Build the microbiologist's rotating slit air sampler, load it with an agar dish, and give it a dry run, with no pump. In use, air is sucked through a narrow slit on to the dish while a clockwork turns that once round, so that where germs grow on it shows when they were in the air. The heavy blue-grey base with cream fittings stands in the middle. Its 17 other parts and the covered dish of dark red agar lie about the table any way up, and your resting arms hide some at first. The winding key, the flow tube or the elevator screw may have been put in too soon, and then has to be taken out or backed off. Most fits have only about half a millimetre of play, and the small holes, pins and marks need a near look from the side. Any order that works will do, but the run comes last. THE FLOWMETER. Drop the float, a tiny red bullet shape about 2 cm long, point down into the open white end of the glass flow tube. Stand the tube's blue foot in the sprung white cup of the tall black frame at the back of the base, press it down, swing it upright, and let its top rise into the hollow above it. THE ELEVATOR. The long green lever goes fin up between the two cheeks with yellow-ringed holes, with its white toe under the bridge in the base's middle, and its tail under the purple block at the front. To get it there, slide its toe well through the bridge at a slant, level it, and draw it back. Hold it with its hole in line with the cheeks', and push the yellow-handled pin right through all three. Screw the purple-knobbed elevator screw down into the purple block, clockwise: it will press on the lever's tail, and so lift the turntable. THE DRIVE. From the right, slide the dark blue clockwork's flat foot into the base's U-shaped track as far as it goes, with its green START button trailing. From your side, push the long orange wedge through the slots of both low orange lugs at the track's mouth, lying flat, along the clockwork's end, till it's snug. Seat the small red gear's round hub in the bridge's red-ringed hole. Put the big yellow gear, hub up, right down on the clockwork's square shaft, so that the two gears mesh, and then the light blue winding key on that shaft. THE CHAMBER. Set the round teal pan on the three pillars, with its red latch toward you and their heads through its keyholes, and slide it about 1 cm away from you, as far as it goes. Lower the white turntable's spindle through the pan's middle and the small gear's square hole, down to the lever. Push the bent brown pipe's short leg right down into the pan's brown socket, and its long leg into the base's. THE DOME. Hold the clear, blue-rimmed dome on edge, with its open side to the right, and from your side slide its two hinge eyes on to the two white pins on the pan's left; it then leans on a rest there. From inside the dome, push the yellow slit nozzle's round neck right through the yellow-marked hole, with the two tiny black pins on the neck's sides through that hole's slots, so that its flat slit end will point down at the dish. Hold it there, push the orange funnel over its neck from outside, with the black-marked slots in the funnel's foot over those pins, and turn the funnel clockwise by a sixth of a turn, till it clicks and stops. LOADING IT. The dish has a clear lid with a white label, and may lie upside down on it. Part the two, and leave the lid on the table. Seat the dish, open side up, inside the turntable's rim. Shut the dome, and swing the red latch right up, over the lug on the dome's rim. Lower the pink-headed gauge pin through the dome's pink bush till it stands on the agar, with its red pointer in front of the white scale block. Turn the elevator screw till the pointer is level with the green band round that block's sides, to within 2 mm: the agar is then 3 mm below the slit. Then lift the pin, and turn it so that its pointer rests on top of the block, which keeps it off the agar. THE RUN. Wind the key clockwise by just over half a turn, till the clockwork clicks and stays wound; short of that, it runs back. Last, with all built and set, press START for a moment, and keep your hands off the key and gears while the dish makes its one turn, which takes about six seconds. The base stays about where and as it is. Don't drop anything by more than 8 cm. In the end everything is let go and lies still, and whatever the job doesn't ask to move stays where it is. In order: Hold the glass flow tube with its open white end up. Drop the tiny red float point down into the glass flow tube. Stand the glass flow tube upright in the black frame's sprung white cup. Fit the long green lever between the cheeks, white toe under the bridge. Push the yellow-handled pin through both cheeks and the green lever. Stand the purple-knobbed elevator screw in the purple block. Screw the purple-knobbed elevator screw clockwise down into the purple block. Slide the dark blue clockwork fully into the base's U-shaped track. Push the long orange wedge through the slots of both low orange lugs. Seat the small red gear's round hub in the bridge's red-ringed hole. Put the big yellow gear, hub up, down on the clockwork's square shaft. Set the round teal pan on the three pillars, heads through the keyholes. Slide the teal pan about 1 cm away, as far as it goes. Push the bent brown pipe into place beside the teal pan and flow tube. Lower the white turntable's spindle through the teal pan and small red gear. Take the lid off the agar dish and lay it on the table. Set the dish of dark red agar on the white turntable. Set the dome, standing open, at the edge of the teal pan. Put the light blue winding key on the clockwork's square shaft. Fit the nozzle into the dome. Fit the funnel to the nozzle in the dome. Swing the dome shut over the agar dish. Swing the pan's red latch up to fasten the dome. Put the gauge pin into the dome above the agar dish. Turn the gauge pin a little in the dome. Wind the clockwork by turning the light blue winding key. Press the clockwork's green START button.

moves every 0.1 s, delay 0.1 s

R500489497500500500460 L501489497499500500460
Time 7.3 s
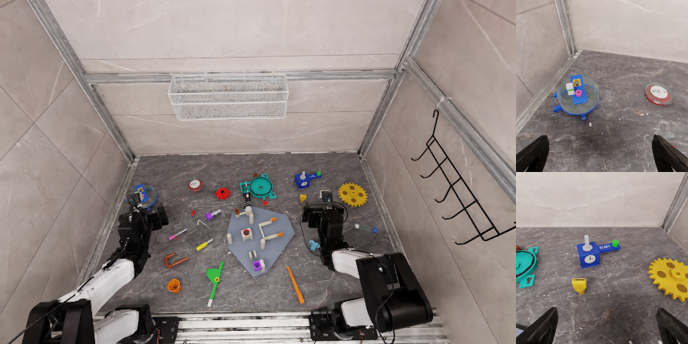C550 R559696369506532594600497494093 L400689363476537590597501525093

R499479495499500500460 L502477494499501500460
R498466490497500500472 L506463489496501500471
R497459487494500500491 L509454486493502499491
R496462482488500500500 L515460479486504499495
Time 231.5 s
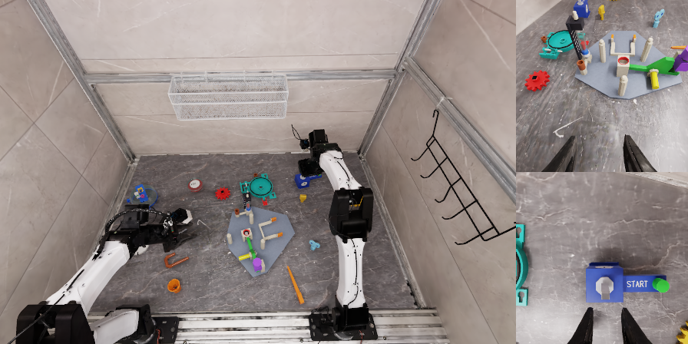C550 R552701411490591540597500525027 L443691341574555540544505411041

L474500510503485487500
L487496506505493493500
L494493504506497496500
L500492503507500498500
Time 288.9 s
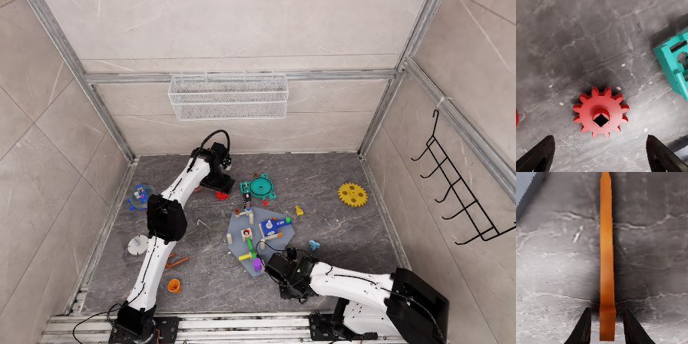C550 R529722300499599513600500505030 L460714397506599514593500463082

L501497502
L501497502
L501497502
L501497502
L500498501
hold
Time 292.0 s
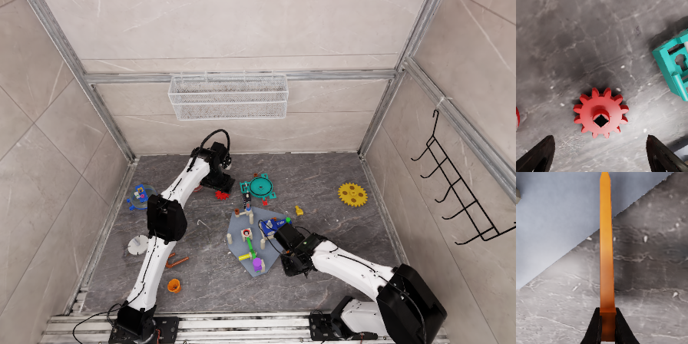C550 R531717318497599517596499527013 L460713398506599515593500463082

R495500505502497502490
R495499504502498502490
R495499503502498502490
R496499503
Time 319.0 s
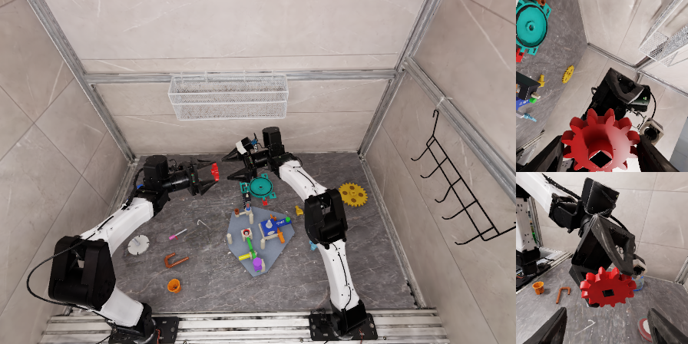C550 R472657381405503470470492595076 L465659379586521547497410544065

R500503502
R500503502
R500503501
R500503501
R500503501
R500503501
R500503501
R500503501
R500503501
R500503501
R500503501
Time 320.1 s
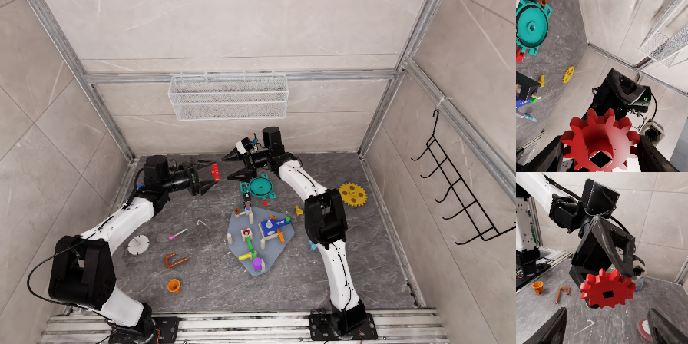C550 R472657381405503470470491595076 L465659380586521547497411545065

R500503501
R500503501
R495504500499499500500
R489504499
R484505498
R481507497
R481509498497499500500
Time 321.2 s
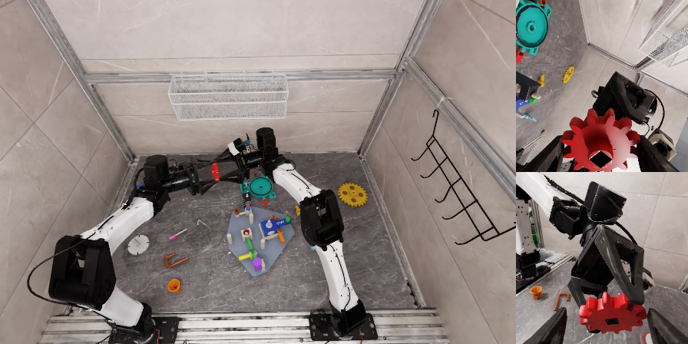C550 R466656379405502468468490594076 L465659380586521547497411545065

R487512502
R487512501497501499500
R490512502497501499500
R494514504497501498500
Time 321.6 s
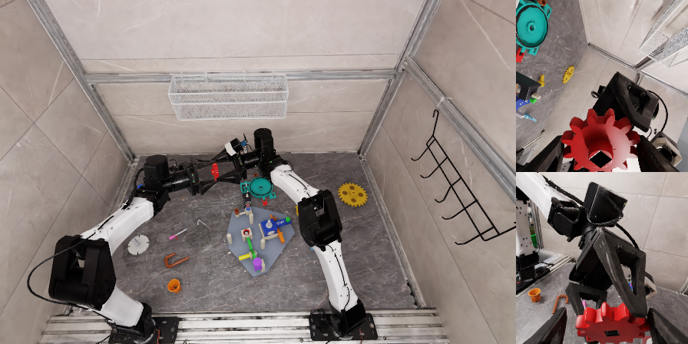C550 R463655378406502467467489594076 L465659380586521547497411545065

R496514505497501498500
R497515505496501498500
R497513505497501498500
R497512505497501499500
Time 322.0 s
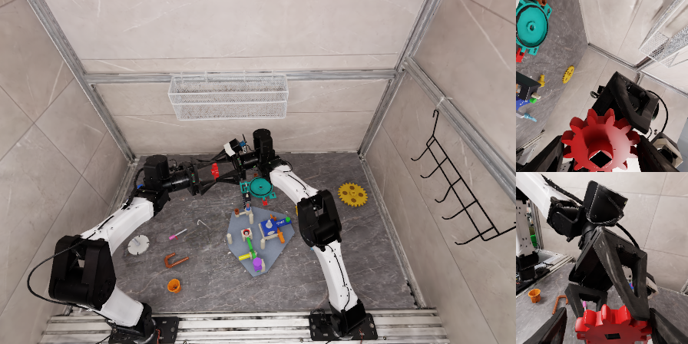C550 R463656378406502467467490594076 L465659380586521547497411545065

R497511504
R498506503
hold
hold
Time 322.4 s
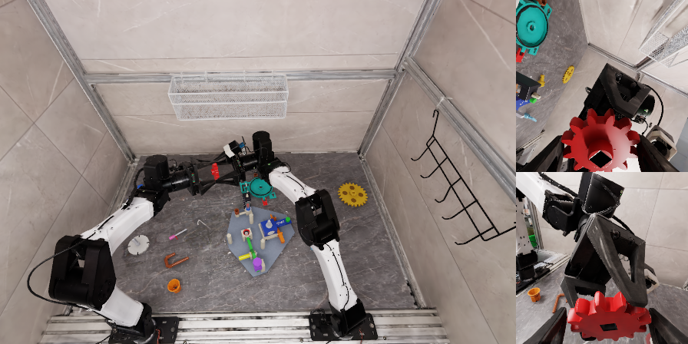C550 R462659379405502468468493594076 L465659380586521547497411545065

hold
hold
hold
R500500499500500499478
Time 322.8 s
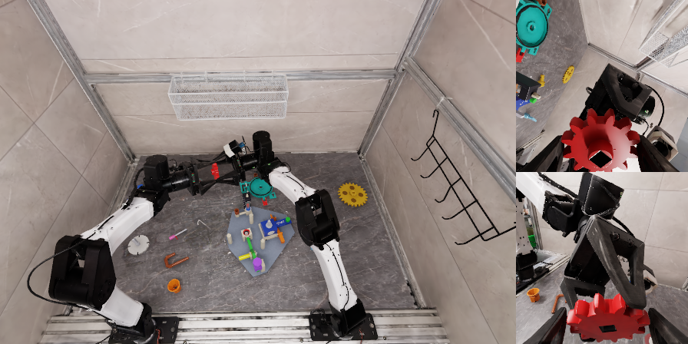C550 R462658379405502468468492594076 L465659380586521547497411545065

R500501499500500499478
R500500499500500499489
R500499499500500500490
R500498499500500500490
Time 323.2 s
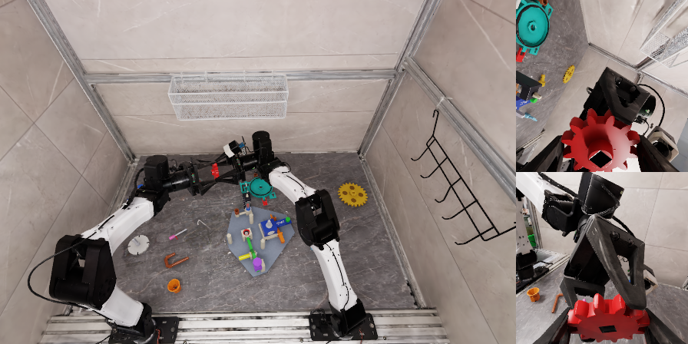C550 R462659379405502468468493594065 L465660380586521547497411545065

R500498499500500500490
hold
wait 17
L500499499501500500523
L500499499501500500523
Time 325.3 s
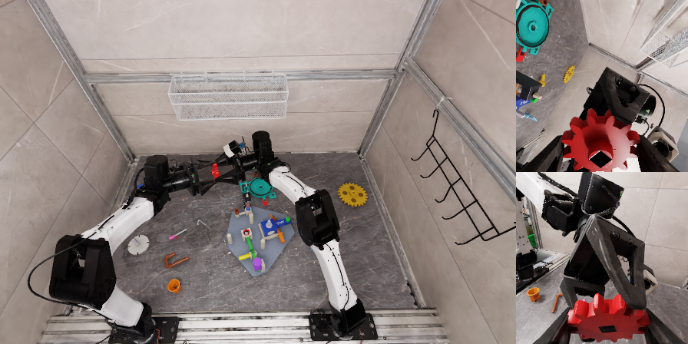C550 R462659379405502468468493594065 L465660380586521547497411545068

L500499499500500500515
R502497501 L500501498
R503497502 L500502498
R502497501 L500502498
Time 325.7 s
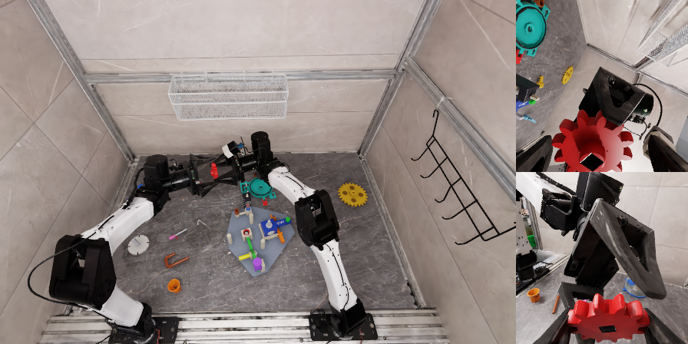C550 R461660379405502468468494595065 L465659380586520548497410544086

R502497501 L500502498
R502497501 L500503498
R502497501 L500503499
R501497500 L500504499
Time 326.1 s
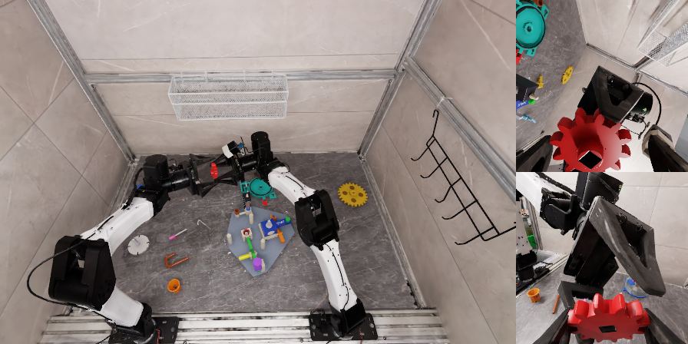C550 R461660379405502468468494595065 L464658380586520548497410544086

R500497500 L500503499
R500498499 L500502499
R500498499
hold
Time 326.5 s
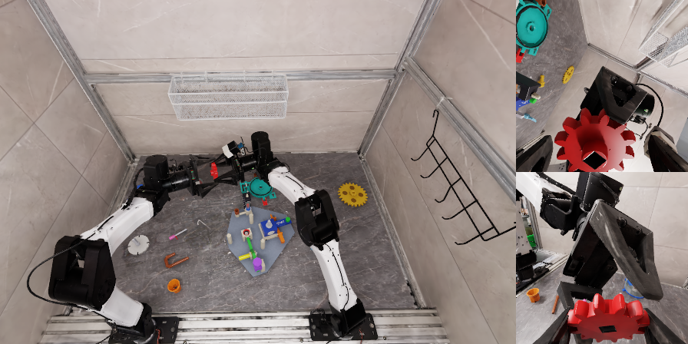C550 R461659379405502468468493595065 L464659380586521547497411545086

hold
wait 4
L494500498
L488498496
L484497491
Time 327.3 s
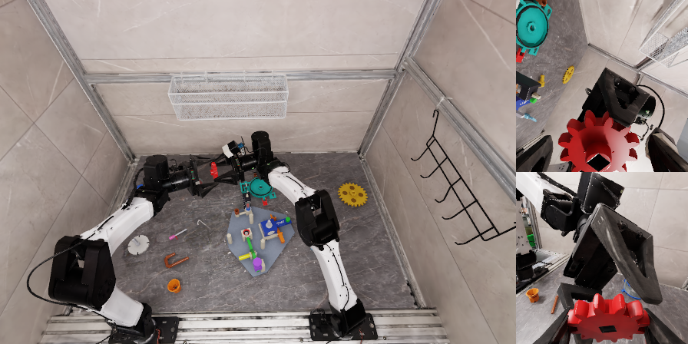C550 R462659379405502468468492595065 L464659379586521547497411545086

L479497488
L473506482515504512500
L469515476529508523500
R508506505490508492490 L471523475537510529500
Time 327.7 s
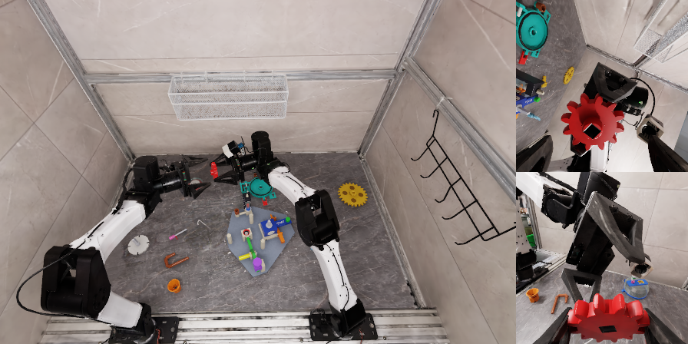C550 R462659379405502468468492595065 L458656376585521549502407537086

R516512510480517485490 L475527475538511531500
R528510511473526479490 L480530476538512531500
R537505510470531475490 L481530477537512531500
R541505507469533474490 L481530477538513531500
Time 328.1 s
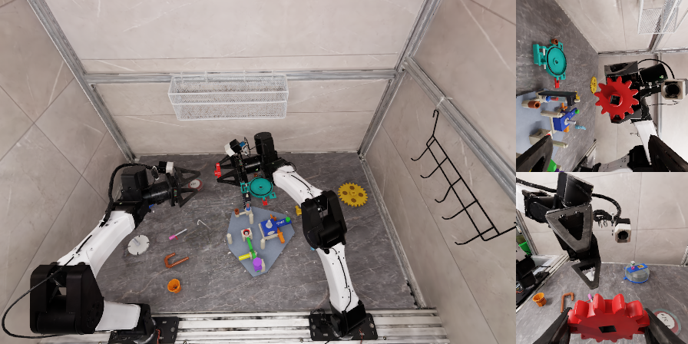C550 R466660379402510481483513598065 L450662369582527551531405500086

R541508503468534473490 L481529476538514532500
R538518498465534472490 L482530475538515532460
R536525495464535472490 L483531475537515532460
R535531492463536472490 L485533474536516532473
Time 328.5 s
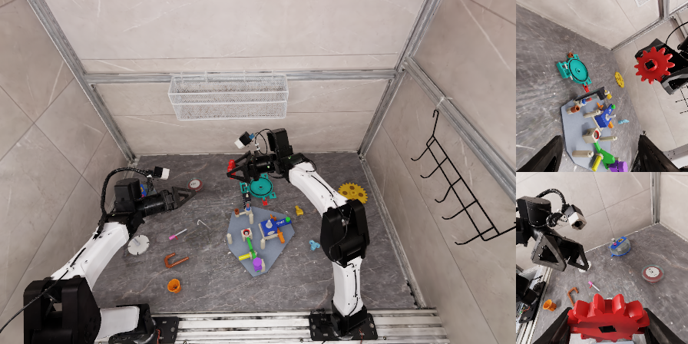C550 R478657379405531507519538591065 L444670361578533552556426463058

R534533489463536472490 L485534473536517532493
R532533486464536472490 L486535473535517532500
R529533482465536473490 L486536473534517531500
R525531478467535473490 L488535474529516528500
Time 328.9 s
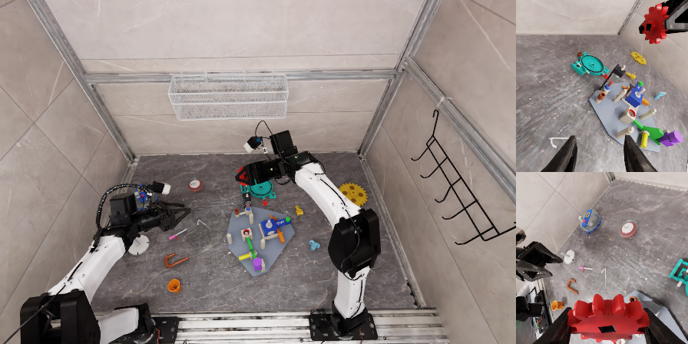C550 R488664375422559521558554561065 L439679353575538554565463434041

R524527477469536474490 L488534475525514524500
R521526475470536474490 L491529479516510517500
R518529473470536475490 L493525482509507511500
R513537472470535475490 L496516489504504506500
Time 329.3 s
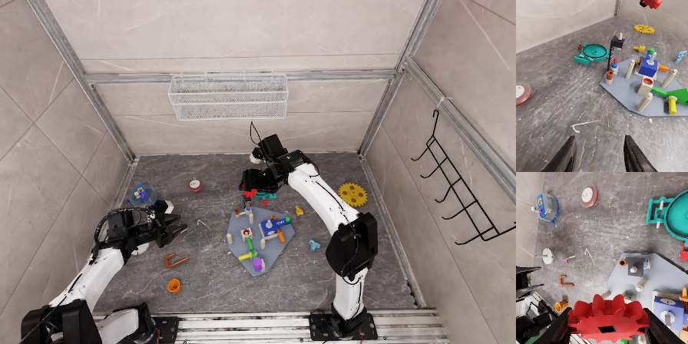C550 R493670367446581521584550522065 L436688346573542554562496421041

R508548471469533475490 L498511493501502503500
R504554474471529476490 L499508495
R501551476474524478490 L499508495
R501542481480520481490 L499508495497500499500
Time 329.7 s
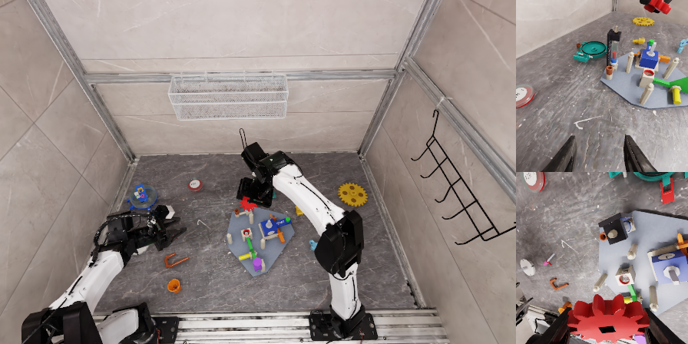C550 R492679358467594509593534486065 L435689345572543555559502420041

R501535484483516484490 L499508495497500499500
R502529487487513486490 L500507496497500499500
R502527489488510488490 L500504498
R502525490490508489490 L500502499
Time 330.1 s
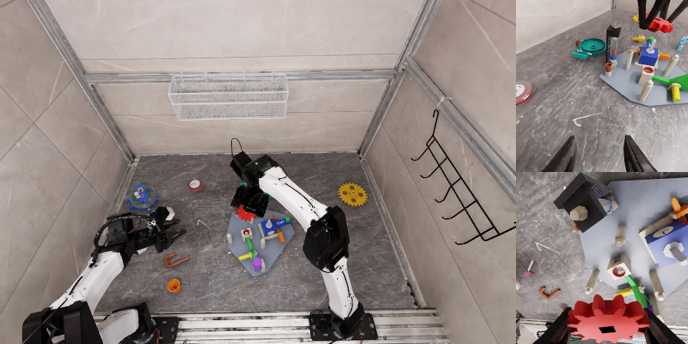C550 R490687353478598499593521468065 L435690344572544554560501420041

R502523491492506490490
R502521493493505491490
R502520494493504491490
R503520494493503491490
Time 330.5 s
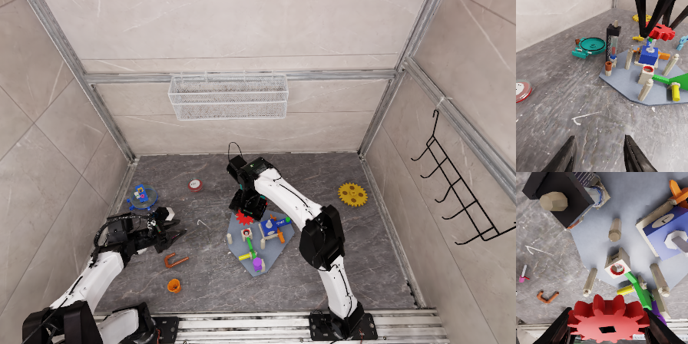C550 R489690351481598496591516462065 L435691344572544554560501420041

R503520494493503491490
R503519494494503491490
R503518494494503492490
R503518494494502492490
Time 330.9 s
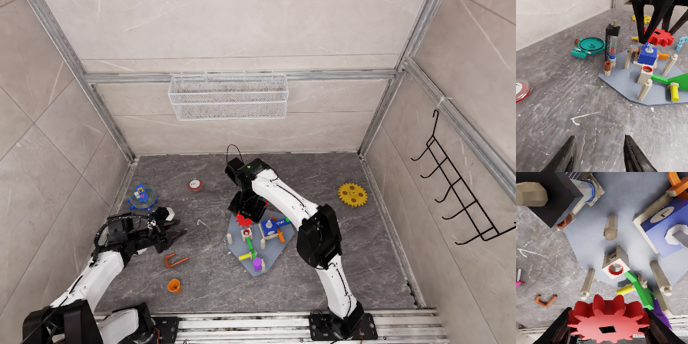C550 R489692350483598493590512458065 L435691344572544553559500420041

R503519494494502492490
R503521494494502492490
R503521494494502492490
R503521494494501492490
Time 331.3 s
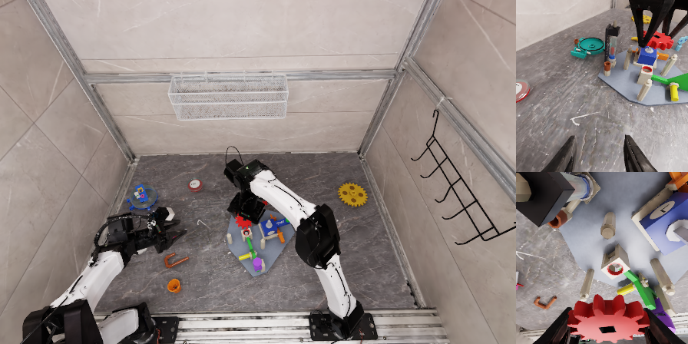C550 R489693349484598492589510456065 L435691344572544553559500420041

R503523495494501492490
R503524495494501492490
R504524495494501492490
R504524495495501493490
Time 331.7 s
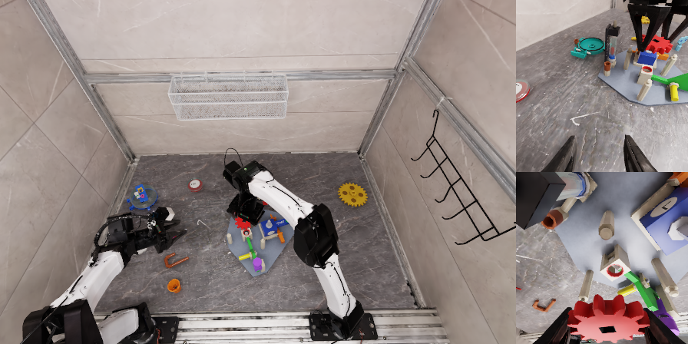C550 R488695349486598490589508454065 L435691344572544553559500420041

R504524495495500493490
R504526495495500493490
R503524495495500493490
R504526495495499493490
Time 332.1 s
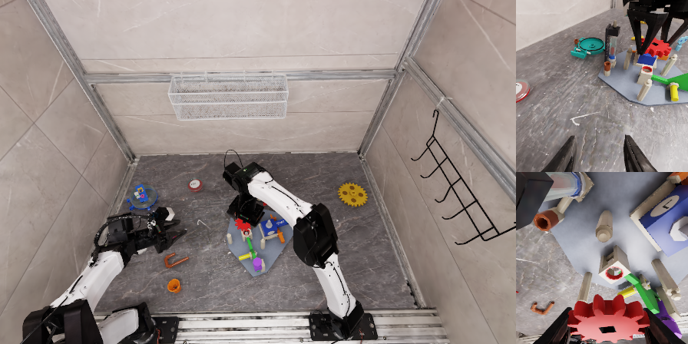C550 R488697349486598489588507454065 L435691344572544553559500420041

R504526495495499493490
R504526495495499493490
R504526495496499494490
R504526495496499494490
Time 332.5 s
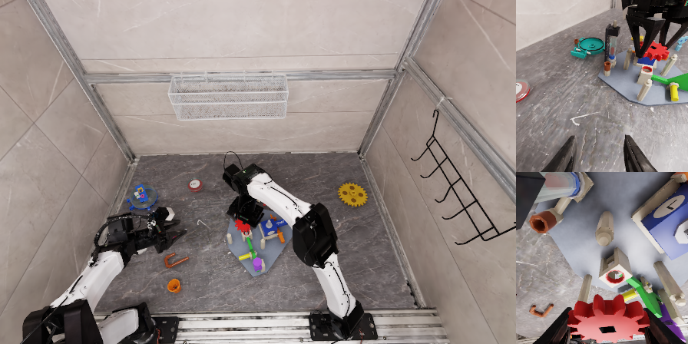C550 R488699349486598489588507453065 L435691344572544553559500420041

R505525495496499494490
R503521497496499494490
R503521497496499494490
R505522495496499494490
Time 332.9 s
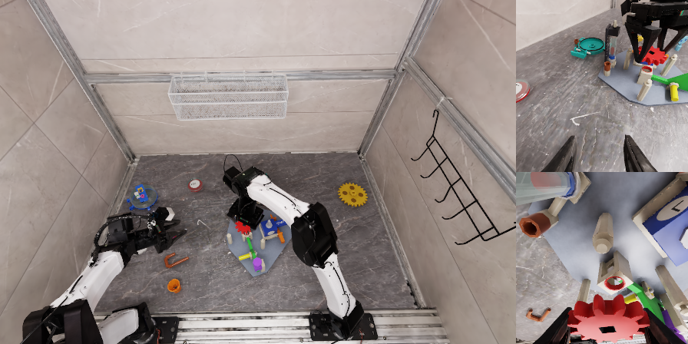C550 R488701349487599489588507453065 L435691344572544553559500420041

R506524494495499493490
R506523493495499493490
R505519495496499494490
R505518495496499494490
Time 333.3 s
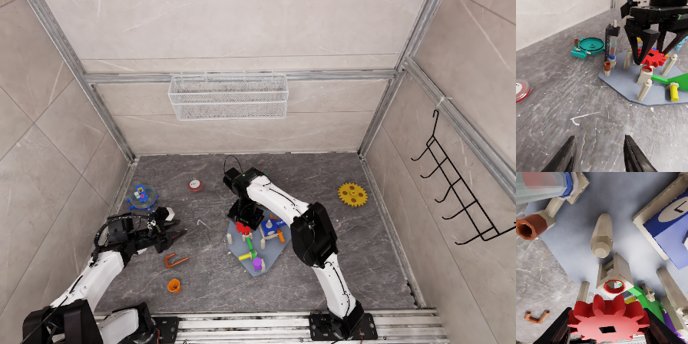C550 R488703349487599489588506453065 L435691344572544553559500420041

R506518494496499494490
R506517494495499494490
R506516494495499494490
R505514495496500494490
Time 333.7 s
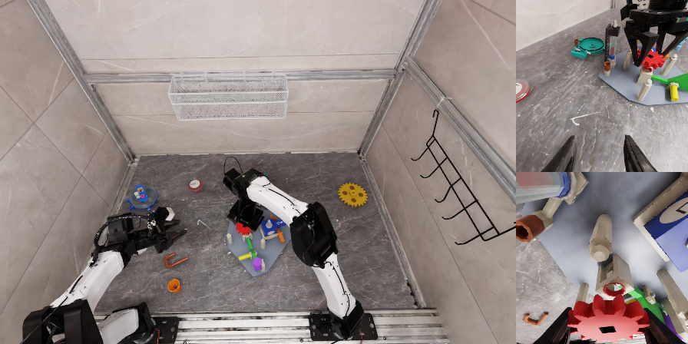C550 R488704348488599488588505453065 L435691344572544553559500420041

R504510496497500495490
R503503497499500497490
R502499499
R501498501
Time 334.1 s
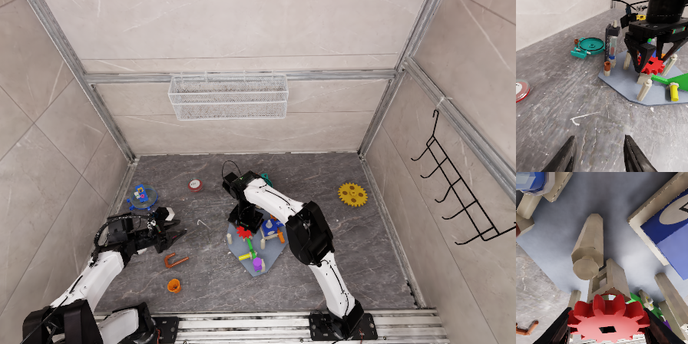C550 R489708347492598485589500454065 L435691344572544553559500420041

R501498501
R500498501
R500498501
R500498501
R500498501
R500498501
R500498501
R500498501
R499498501
R499498501
R500498501
R500498501
R499498501
R499498500
R500500501
R500503501
R500505501
R500507500
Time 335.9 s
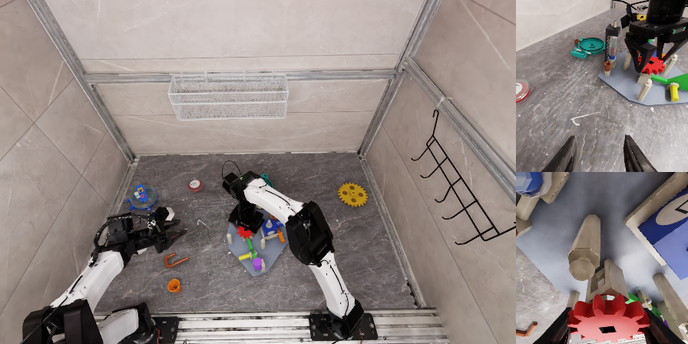C550 R489708347493599485589499454065 L435691344572544553559500420041

R501507500
R501506499
R500504499
R501504499
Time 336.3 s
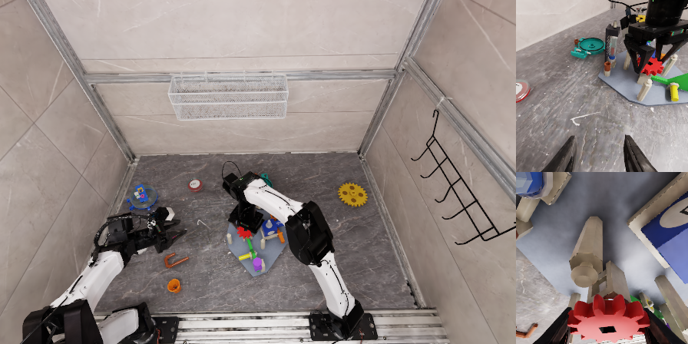C550 R489709347492599485589500454065 L435691344572544553559500420041

R501504498
R501504498
R501502499
hold
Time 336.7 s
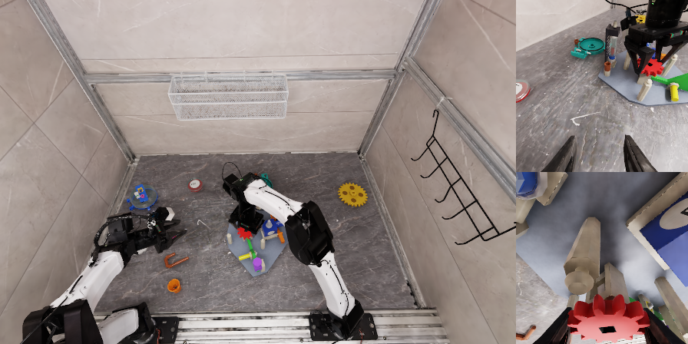C550 R490710347493599485589499454065 L435691344572544553559500420041

hold
hold
R500501499
R500503500
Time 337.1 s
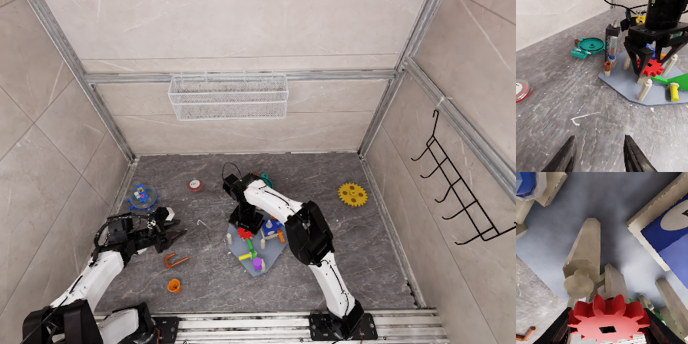C550 R490710347493599485589499454065 L435691344572544553559500420041

R500505500
R500505500
R500503500
R500503500
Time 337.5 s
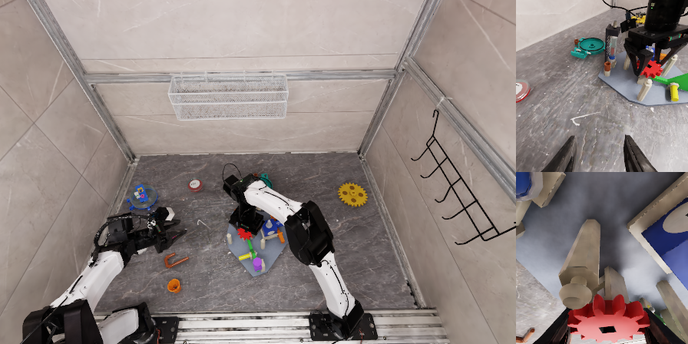C550 R490711347493599485589500454065 L435691344572544553559500420041

R500503500
R500503500
R500503500
R500503500
R500503500
R500503500
R500503500
R500503500
R501503500
R501503500
R501503500
R501503499
R501503499500500499514
R501503499500500499514
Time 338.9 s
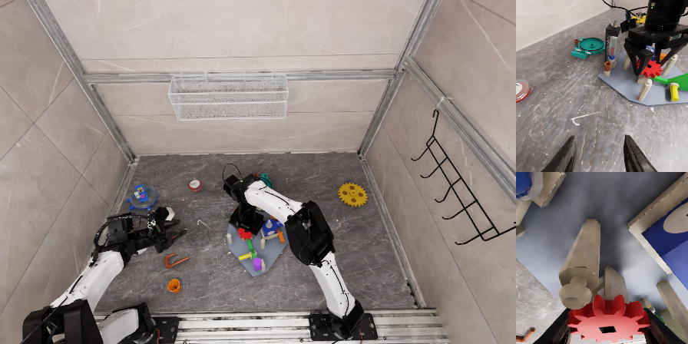C550 R490711347492599486589500454066 L435691344572544553559500420041

R500502499500500499510
R499498501
R499498501
R499498501
R499498501
R499498502
R500498502
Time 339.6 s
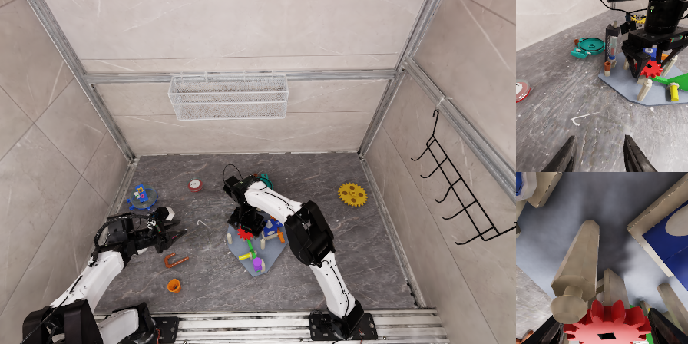C550 R490712347492599486589500454077 L435691344572544553559500420041

hold
R502501499
R502502498
R501502499
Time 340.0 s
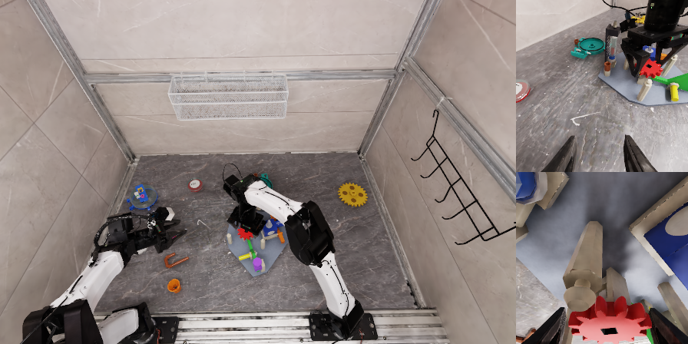C550 R490711347492599486589501454077 L435691344572544553559500420041

R501502499
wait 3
R501498500
R501496501
R501494501
R500492502
R500492502
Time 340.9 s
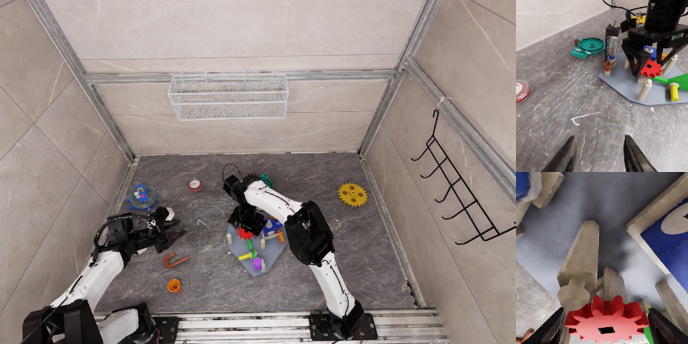C550 R490711347493599486589500454078 L435691344572544553559500420041

R501492502
R501493501
R501492502
R501492502
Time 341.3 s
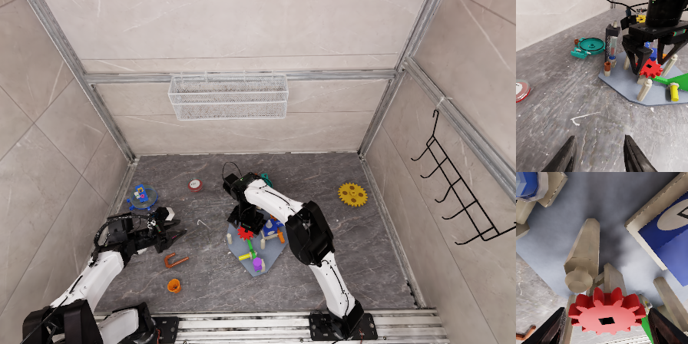C550 R490709347493599485589499454078 L435691344572544553559500420041

R501491503
R501490503
R502489503
R503487503
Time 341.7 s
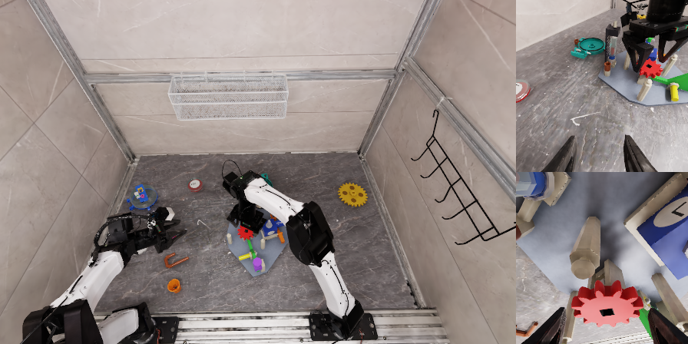C550 R490707347493599486589500454078 L435691344572544553559500420041

R504486502499500500500
R510479499498497498500
R516474496497493496500
R529469513503490498500
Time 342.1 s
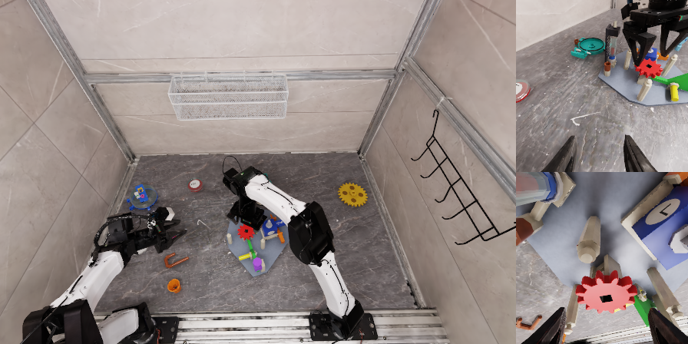C550 R491702348493599485589499454078 L435691344572544553559500420041

R540466531510488501500
R561477539512489500500
R574481538512489500500
R580485533512488499500
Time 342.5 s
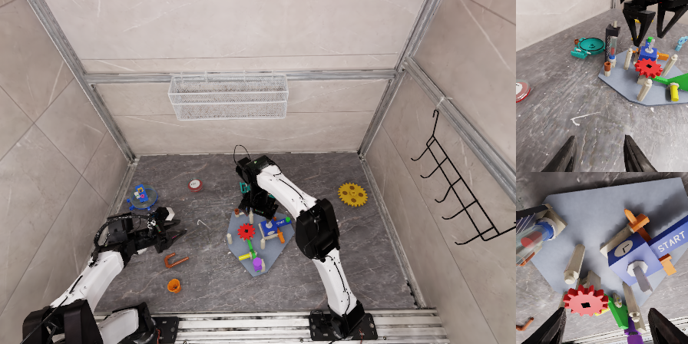C550 R504698356497599488592498460078 L435691344572544553559500420041

R577488533513486500500
R575493534513485500468
R574496534513485499468
R574497535514486499484
